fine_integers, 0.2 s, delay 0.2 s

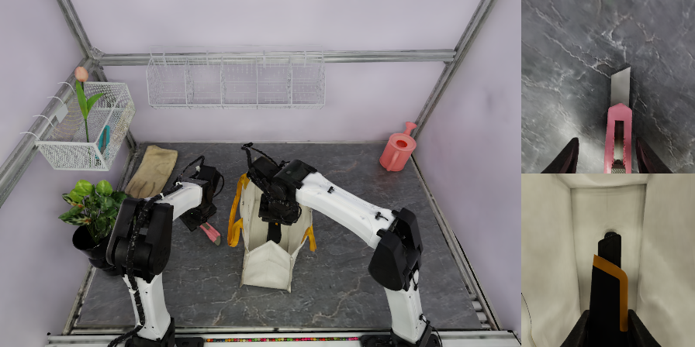R 310 12 143, 19 9 -98, -12 -99 -11, 33. L 379 268 22, 21 28 -94, 73 -68 -4, 53. Camera -115 59 866, 63 -1 -77, -1 -100 0
31005,1244,14329,-30219,2033,-2880,3324,37905,26805,2231,-26875,-11571,-4565,5258

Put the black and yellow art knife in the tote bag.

30775,1940,8272,-29933,2066,-3113,0,38881,26828,929,-26955,-11711,-4891,5270
